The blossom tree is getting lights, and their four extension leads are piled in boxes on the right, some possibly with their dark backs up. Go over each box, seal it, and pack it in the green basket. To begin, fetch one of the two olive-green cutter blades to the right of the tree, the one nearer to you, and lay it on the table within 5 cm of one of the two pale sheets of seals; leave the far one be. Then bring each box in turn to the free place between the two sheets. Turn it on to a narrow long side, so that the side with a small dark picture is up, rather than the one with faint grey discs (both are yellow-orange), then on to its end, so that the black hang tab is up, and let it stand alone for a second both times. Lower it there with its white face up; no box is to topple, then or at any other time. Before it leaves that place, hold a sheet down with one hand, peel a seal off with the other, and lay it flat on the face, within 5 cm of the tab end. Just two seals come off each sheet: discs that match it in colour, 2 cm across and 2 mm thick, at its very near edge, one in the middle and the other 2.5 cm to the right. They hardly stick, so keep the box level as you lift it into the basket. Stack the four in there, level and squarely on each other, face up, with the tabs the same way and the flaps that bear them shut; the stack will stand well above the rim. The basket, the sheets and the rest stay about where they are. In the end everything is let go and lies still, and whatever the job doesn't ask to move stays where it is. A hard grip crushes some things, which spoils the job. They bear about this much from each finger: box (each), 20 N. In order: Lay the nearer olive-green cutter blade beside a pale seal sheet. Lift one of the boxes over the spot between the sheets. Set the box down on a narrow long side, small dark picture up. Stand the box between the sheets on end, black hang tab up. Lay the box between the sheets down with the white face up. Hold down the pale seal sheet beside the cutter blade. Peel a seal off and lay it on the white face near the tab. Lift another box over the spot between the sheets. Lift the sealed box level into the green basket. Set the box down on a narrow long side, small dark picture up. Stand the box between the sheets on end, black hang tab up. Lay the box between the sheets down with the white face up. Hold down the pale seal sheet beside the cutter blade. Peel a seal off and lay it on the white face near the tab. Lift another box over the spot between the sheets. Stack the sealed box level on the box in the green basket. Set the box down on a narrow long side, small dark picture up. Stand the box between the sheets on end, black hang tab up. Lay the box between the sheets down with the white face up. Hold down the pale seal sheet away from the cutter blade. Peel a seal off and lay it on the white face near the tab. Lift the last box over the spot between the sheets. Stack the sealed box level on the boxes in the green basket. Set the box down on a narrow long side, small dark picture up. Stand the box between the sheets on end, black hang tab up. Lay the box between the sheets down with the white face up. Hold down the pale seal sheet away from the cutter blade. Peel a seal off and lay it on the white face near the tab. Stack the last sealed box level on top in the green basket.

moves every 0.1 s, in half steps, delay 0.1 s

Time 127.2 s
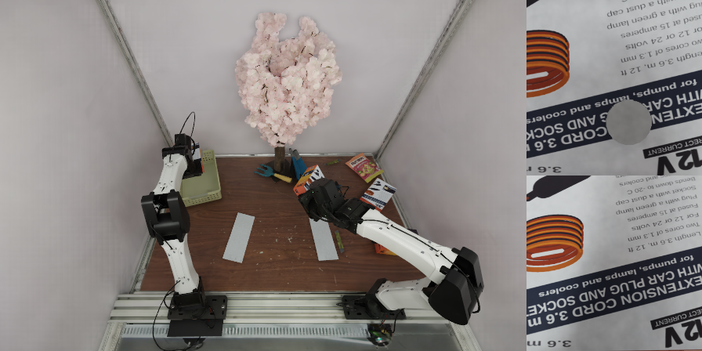C550 R534668362470569565553569451039 L418684407487591540596502528039

L502602525506504494500
L504606524506504494500
L502596525507502496500
L501572529509502495500
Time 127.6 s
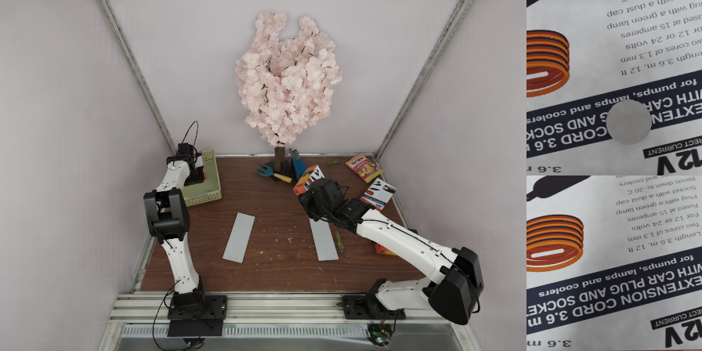C550 R534668362470569565553569451039 L417697406488592538596502527039

L501558527509502495500
L502552525507502496500
L504552518504502494500
L504550513503502495500
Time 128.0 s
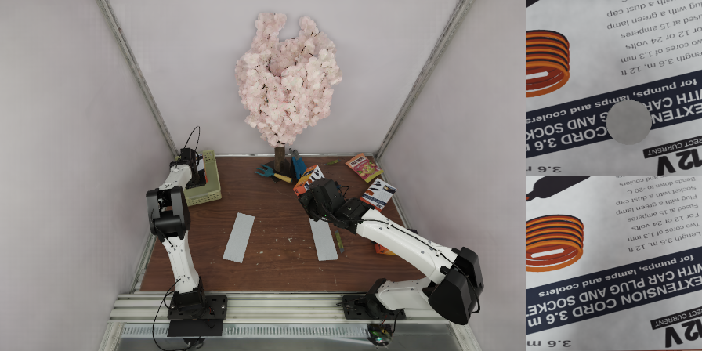C550 R534668362470569565553569451039 L417703408488591539596501527039

L505550509502502493500
L505546509500502494500
L505546509500502494500
L505546509500502494500
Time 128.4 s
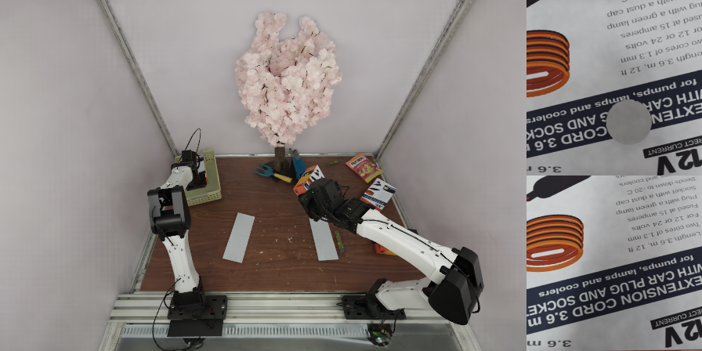C550 R534668362470569565553569451039 L417706408488592538596501527039

L505544509500502494500
L504542507500502494500
L504538507500502494500
L504534507500502494500
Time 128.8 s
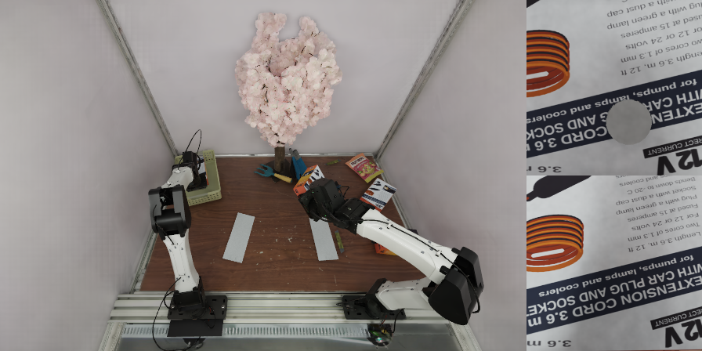C550 R534668362470569565553569451039 L417709408488592537596502527039

L504532507502502493500
L504530507503502495500
L504528507503502495500
L504528507503502495500
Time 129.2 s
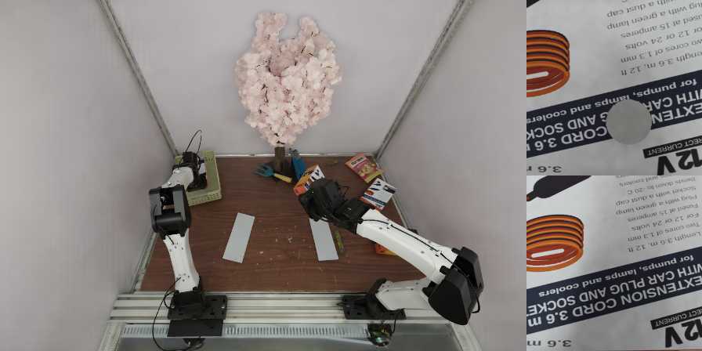C550 R534668362470570565553569451039 L417709408488592537596502527039

L504526505
L504518505
L501506504
L499498504
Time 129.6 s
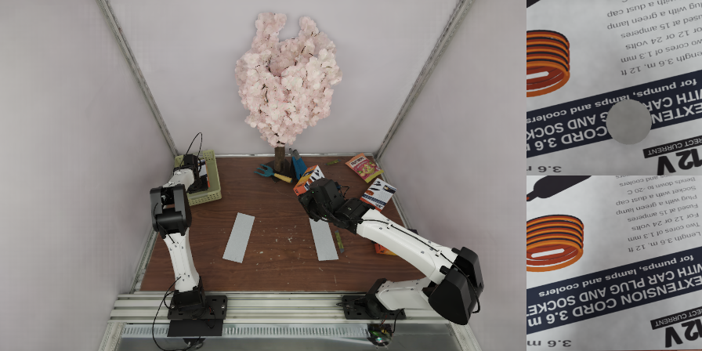C550 R534668362470570565553569451039 L418713408490592537596499527039

hold
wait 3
R492502488501496504500 L501502497
R484506478503492508500 L501506496497500499500
R468514456507482515500 L501508496
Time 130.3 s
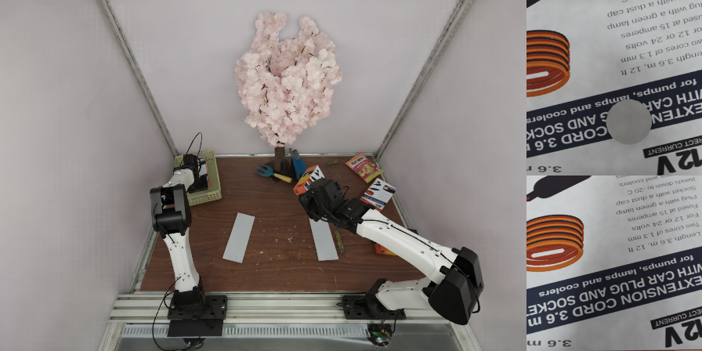C550 R534668361470569565553569451039 L418713409491592538596499526039

R459522434509476522500 L501510496
R453520429511472526500 L501512496496500499500
R449510430513470532500 L501512496496500499522
R448506431513470534500 L501508497496500499522
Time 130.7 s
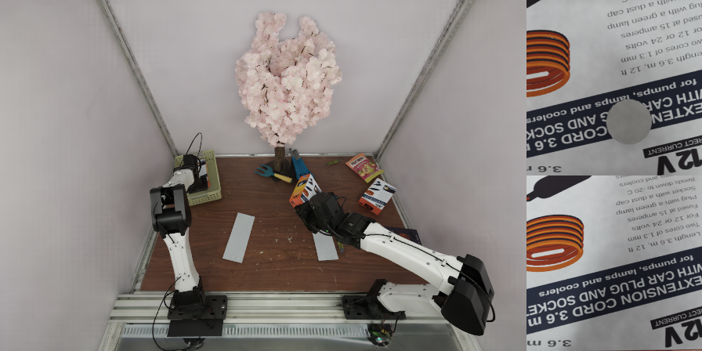C550 R530673352459566563555573458039 L418714409491592537596499526043

R452506425512468536500 L501506497498500501512
R455506420512468536500 L501506497
R460504418513468538500 L501500497
R462502416511466539500 L501496497
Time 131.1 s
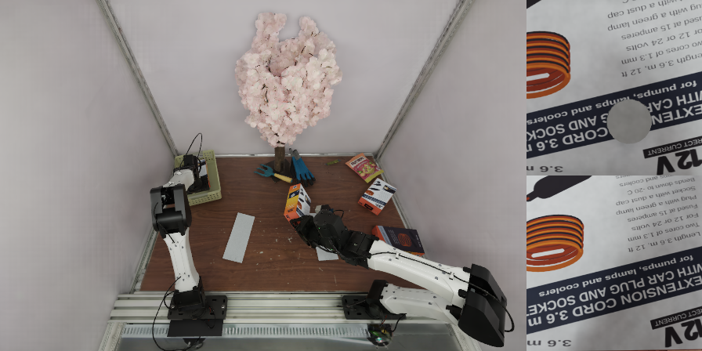C550 R524678340443558558551580470039 L418714409491592537596499526059

R467500420510468537500 L501484497
R471496425509470535500 L501472497503500501500
R477492442508476531500 L501442491
R483488455506480525500 L503414489507500502500
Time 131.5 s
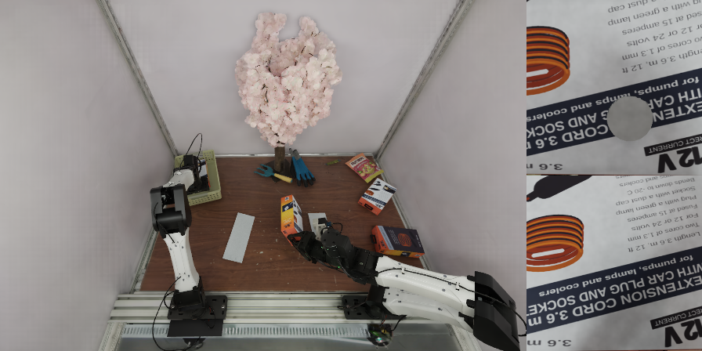C550 R521682327429548551545587480039 L418714408491593536596499526059

R487484473505486522500 L503408489509500501500
R489484480503490516500 L504384486509500501500
R491488486500492513500 L504374480507500502500
R494492487499494511500 L503374472
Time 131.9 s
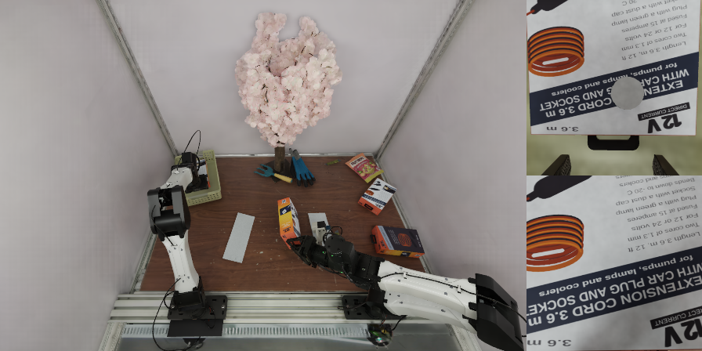C550 R520681324424543548540590484039 L418707406491593536596499526059

R494494487499494509500 L509376463
R496494489501494508500 L515378457500500500500
R496496489500494506500 L518390458
R497498492499496504500 L542406461501502497518
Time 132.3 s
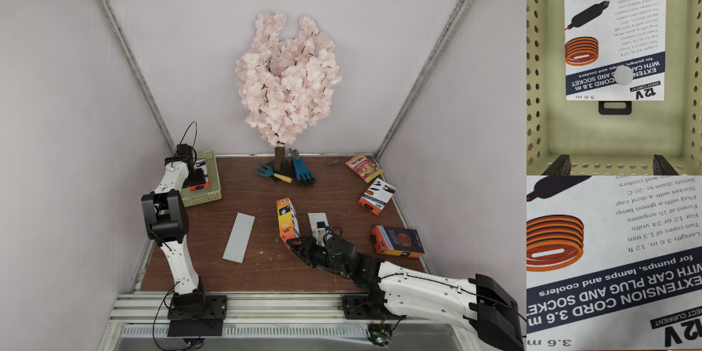C550 R520680324422541547538591484039 L419692402491593537596499526059

R497498497 L564422458501502496518
L576436462503502495510
L585442463504502494500
L584448462506500494500
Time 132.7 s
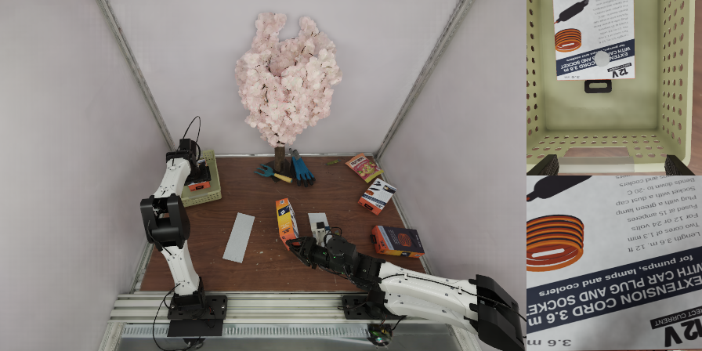C550 R519680323420539546537592485039 L427684399493593537597498523077

L584456460504498494500
L582458456504498494500
L580458455506496494500
L574460450506496494500
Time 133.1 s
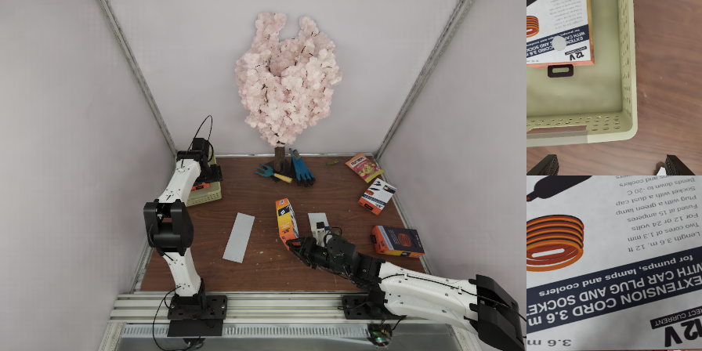C550 R519680323420539546536592485039 L442680395498592538598494520077

L571456447507494496500
L570454445507496496500
L568456444507496496500
L565458441506496494500
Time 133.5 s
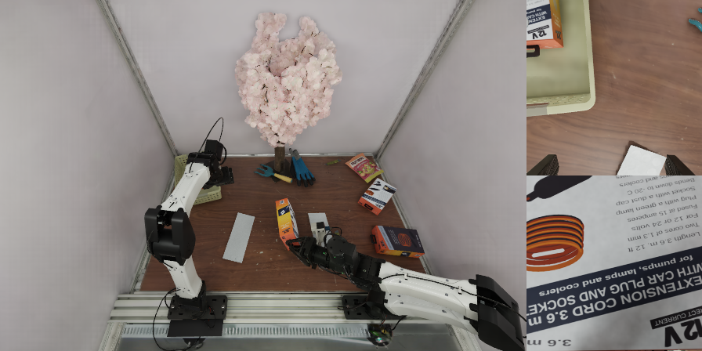C550 R519680323420539546536592485039 L455676389502592540598490517077

L560460438506494494500
L557462437504494494500
L555462431504494494500
L552462428504494494500
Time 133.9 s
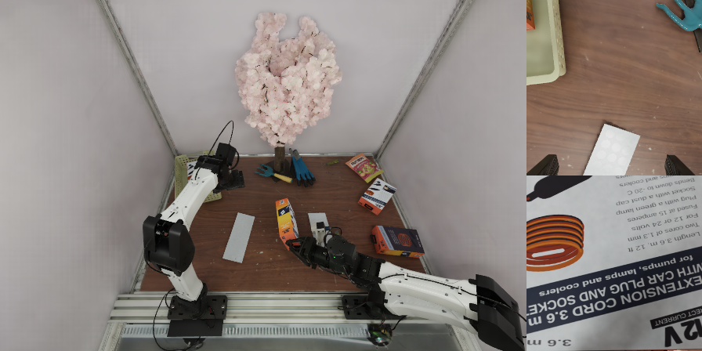C550 R519680323420539546537592485039 L467672381507591541598486515077

L548464427504494494500
L544462424506494494500
L542462423506496492500
L537464422504496492500
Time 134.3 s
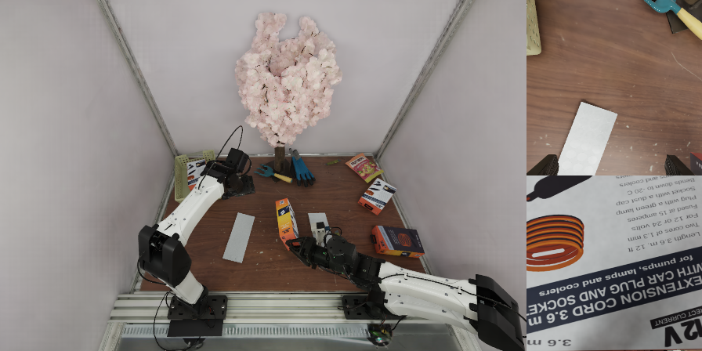C550 R519680323420539546537592485039 L478669371512590542597481513077

L533464422504496492500
L530466420504494492500
L527468415501494491500
L524466414501494491500
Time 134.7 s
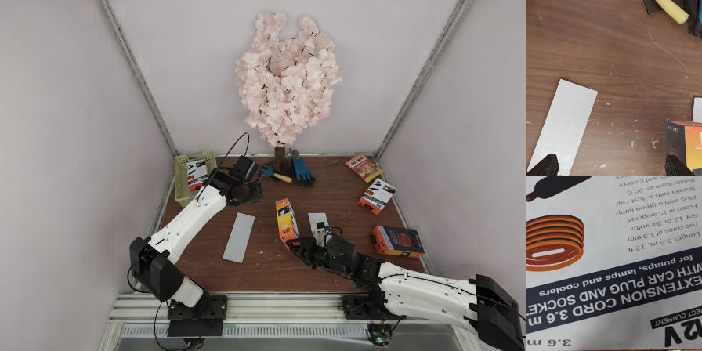C550 R519680323420540546537592485039 L487664360518589543597476510077

L518466414501494491500
L513468413501496491500
L512472416501496491500
L513476420499494492500
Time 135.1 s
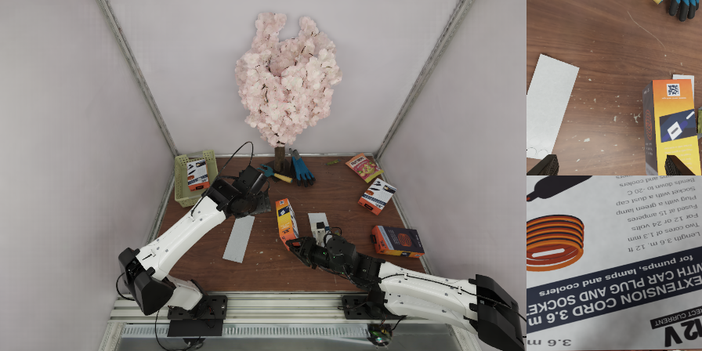C550 R519680323421540546537592484039 L493660347524587542595470507077

L524486433500492494500
L533498447499492498500
L541508465502490499500
L542512480503488501500
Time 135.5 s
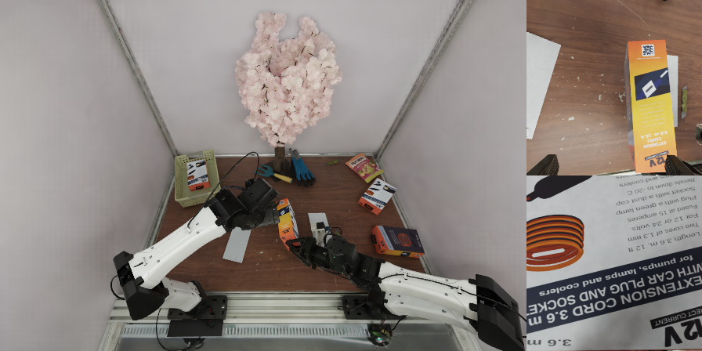C550 R519680323421540546537592484039 L501658336529587541594466505077

L535512492503488501500
L533502498506488498500
L527490499509490497500
L525484498511492494500
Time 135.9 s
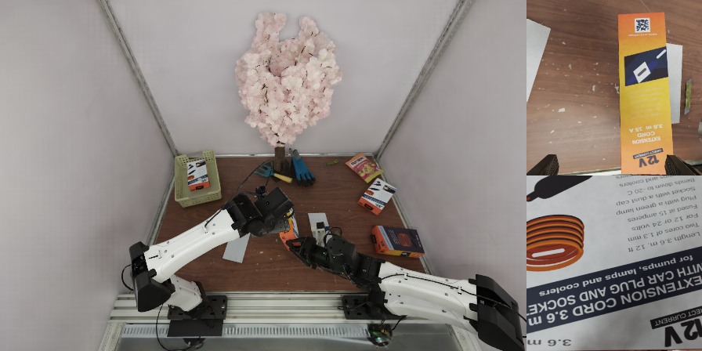C550 R519680323421540546537592484039 L508663333526589539595469507077

L520482502509492495500
L516484503509492495500
L512482504509492497500
L511484501508494497500
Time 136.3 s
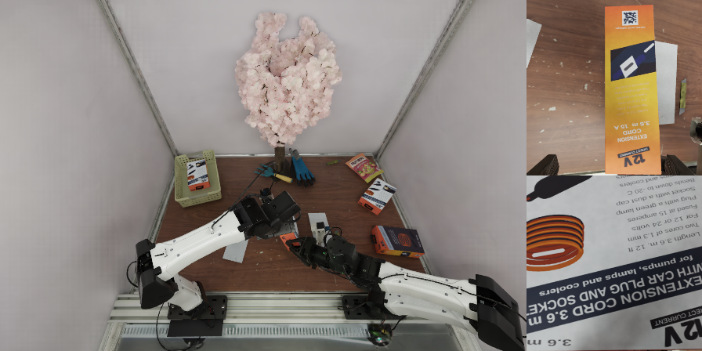C550 R519680323421540546537592484039 L511664332526588540595468508077

L511484501508494497500
L513484500508494497500
L509484501508496497500
L504482505508496497500
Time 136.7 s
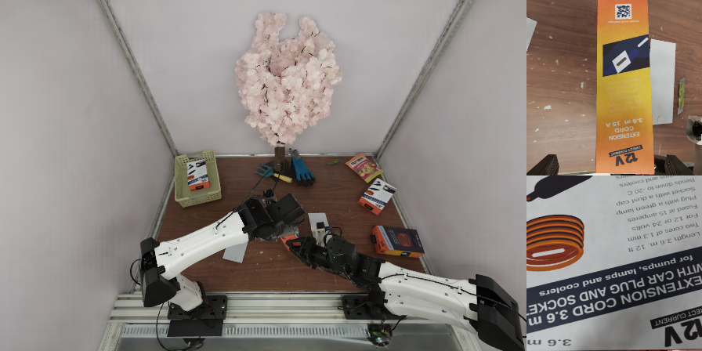C550 R519680323421540546537592484039 L514664331526588540595469508077

L498480507508494497500
L498480507508494497500
L498480507508496497500
L497482505508496497500
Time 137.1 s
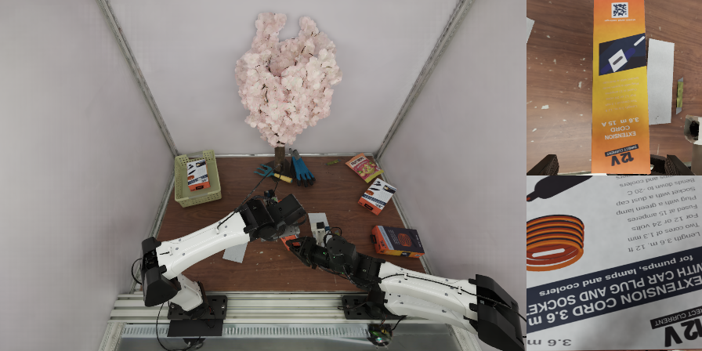C550 R519680323421540546537592484039 L514664331526588540594468509077

L497484503508496497500
L496488501
L496490501
L498490501
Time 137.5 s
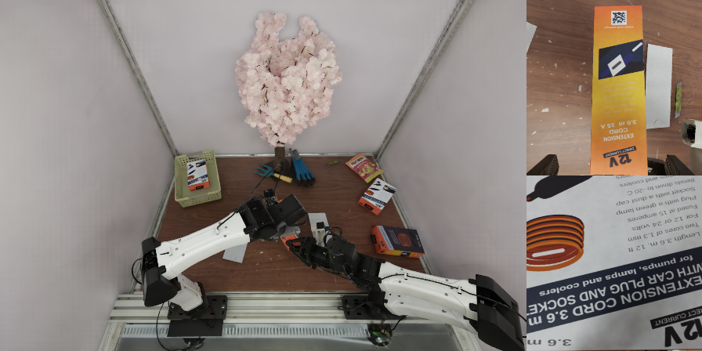C550 R519680323421540546537592484039 L514663332525587543594468509077

L497492499
L497492499
L499494498
hold
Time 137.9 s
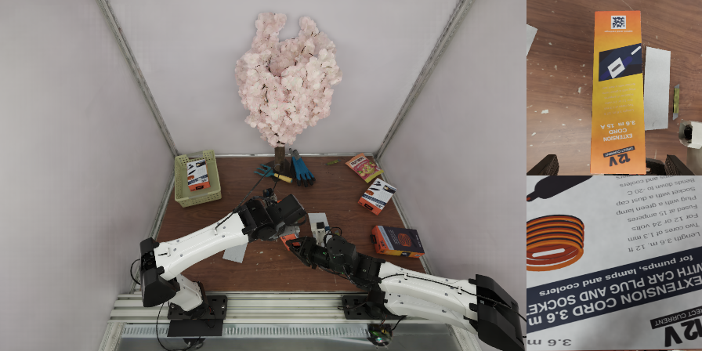C550 R519680323421540546537592484039 L514662332526586544594467509077

hold
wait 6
L507518508
L512534517
L517554526
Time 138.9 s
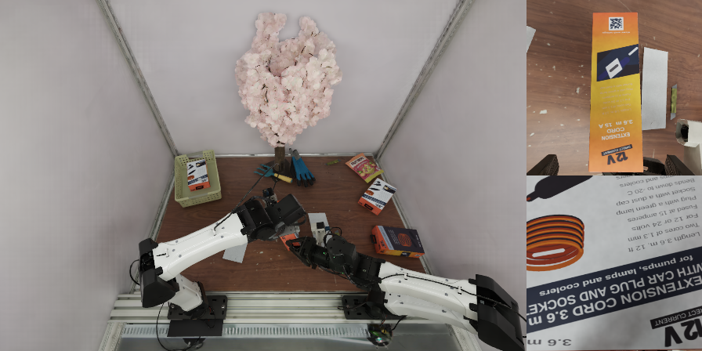C550 R519680323421540546537592484039 L514662332527585545593465509077

L518568530496500506500
L519570532496500506500
L516552522495502504500
L511546515497504503500
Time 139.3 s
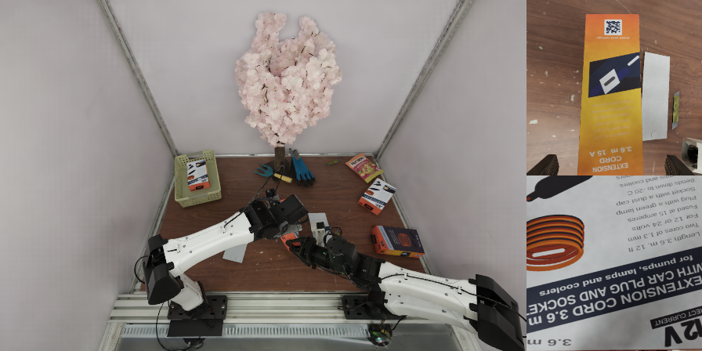C550 R519680323421540546537592484039 L517668336526585545593466510077

L510540511497504503500
L508546512495504504500
L508546510493502504500
L506546511493502504500
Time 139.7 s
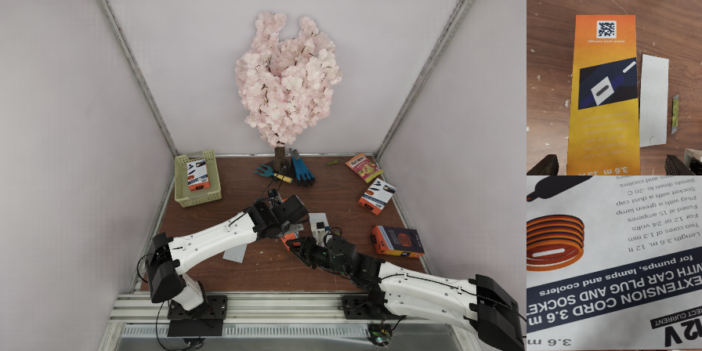C550 R519680323421540546537592484039 L519671338527584546593465510077

L505544509493502504500
L502542506494504506500
L502540506494504506500
L501538504494504506500
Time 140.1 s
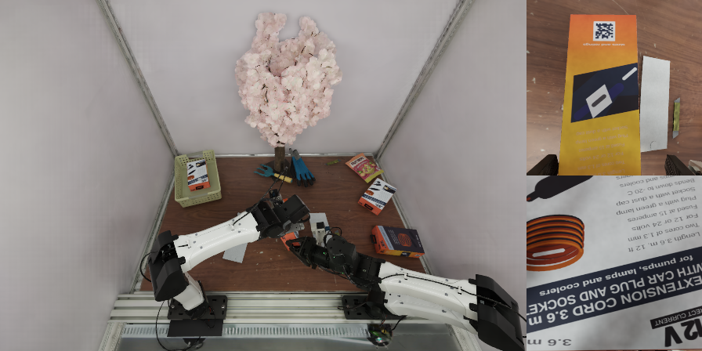C550 R519680323421540546537592484039 L520673340527584546593464510077

L499536503494502506500
L496534501494502506500
L496532499494502506500
L494532500494502506500
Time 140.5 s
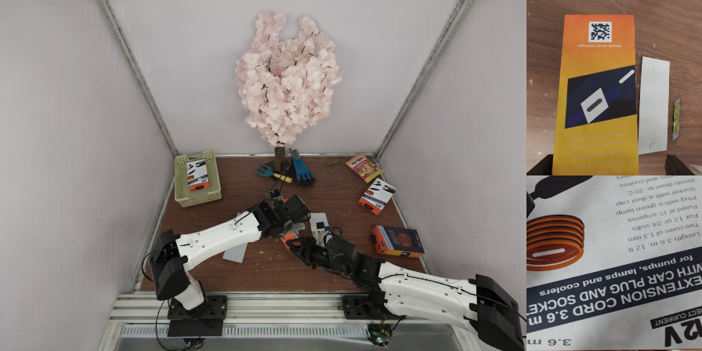C550 R519680323421540546537592484039 L521674340528584546593464510077

L493532498494502506500
L493532498494502506500
L495526497494502506470
L499516498495502504470
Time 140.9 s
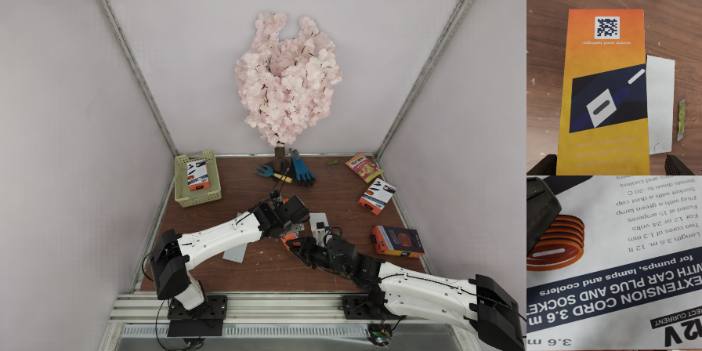C550 R519680323421540546537592484039 L520677340526585545593466510070

L499506498498502501484
hold
hold
hold
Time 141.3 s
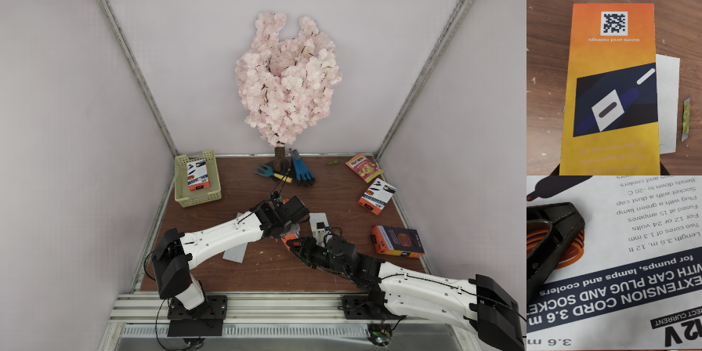C550 R519680323421540546537591484039 L520678341526586544594467511050

hold
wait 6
R499498498501500502521
R500496500503500501521
R500500500501500502513 L498496501
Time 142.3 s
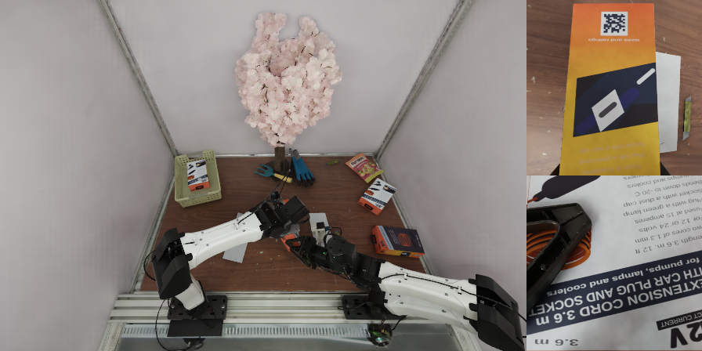C550 R519680323420539546536592485053 L520679340526587543594467510050

R504506499 L501492502
R504508499 L501492502
R504508501 L501492502
R511506496 L501492504
R518502492 L501492504
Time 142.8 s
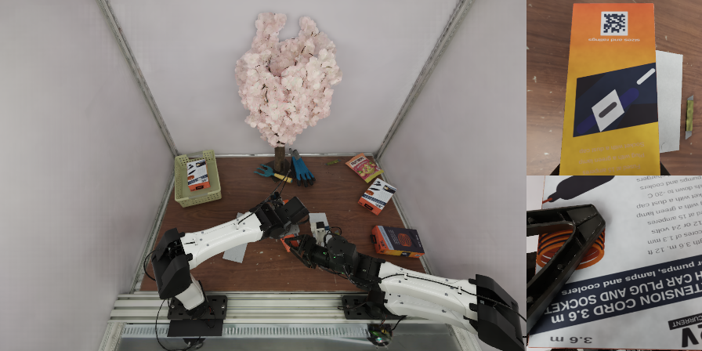C550 R519679323420538546535592485059 L520679340525587543594468509050

R531500485 L501492504
R539500479 L501492504
R547502476498502494500 L501494504
R551508475495502491500 L501498502
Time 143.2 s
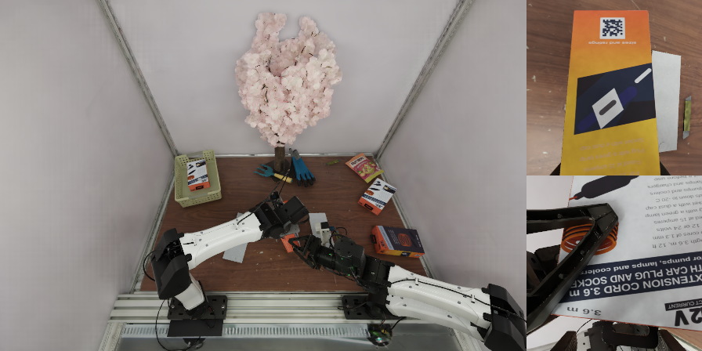C550 R522674321419535547532594487059 L520679340526587543594467510050

R553522487491508486500 L503498503
R554540499487512479500 L503496503
R557546525482522477500 L504496505
R559548546479530475500 L504496505
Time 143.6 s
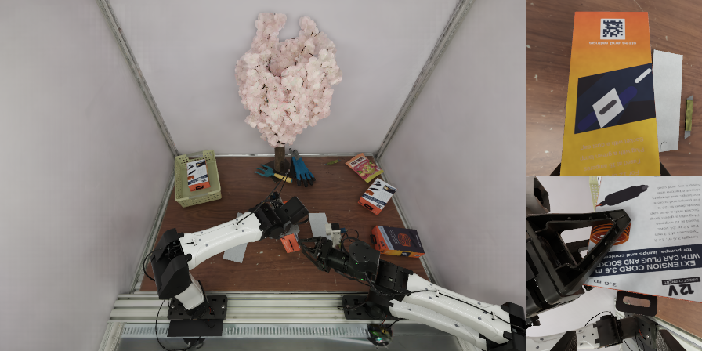C550 R529671319419533549531594487059 L519679340525587543594468510050

R564540559479536480500 L499508504504498505500
R564538561477538482500 L495520504504498513500
R568542558475540483500 L487540504509494527500
R569540555473540484500 L480562504511492539500
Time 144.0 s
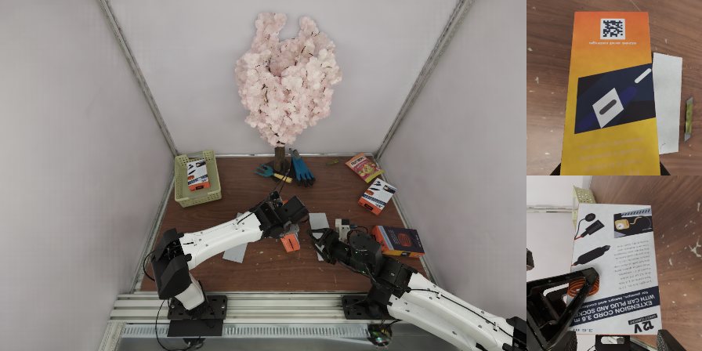C550 R539674329433543561535590475059 L519679340524586544594469510050

R573538549472540486500 L473578502514492548500
R577536548473540488500 L465580503516492549500
R555532526479528492500 L468556506515492537500
R550532517477524493500 L468550504512492530500
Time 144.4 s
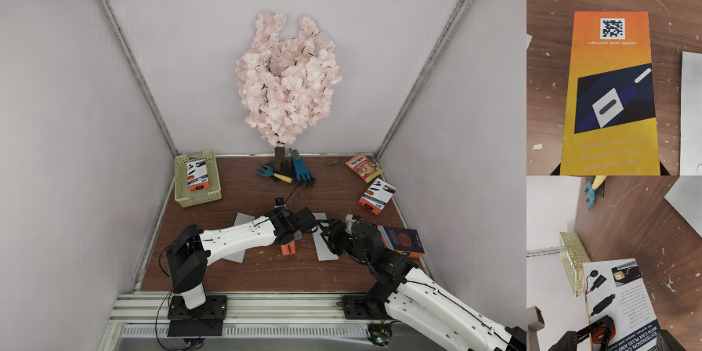C550 R550677339450551569533586460059 L518688340507587549599486510050

R547528514477524495500 L466550505511494526500
R551526519477526495500 L466556501509494527500
R537524509482518497500 L472550499505496522500
R530524503484514497500 L478548499504496518500
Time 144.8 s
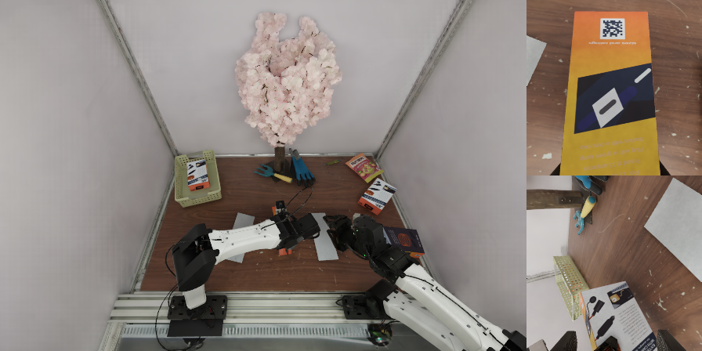C550 R556679343459557572529582451059 L516692341499584554599494511050

R528522501485514499500 L481544500504496513500
R528522503485514499500 L483546499502498512500
R526520502485514499500 L482546497502498512500
R518518498485510499500 L482544497501498510500
